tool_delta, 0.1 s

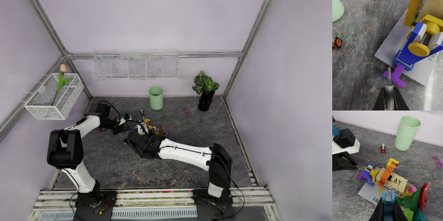R -108 661 395, -13 55 83, 97 -11 22, 14. L -250 788 493, 64 73 22, 31 1 -95, 10. Camera 878, 0 77 63, 100 0 0

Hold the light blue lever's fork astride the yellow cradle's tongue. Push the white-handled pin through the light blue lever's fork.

R478483499480515514486 L509528486485505515490
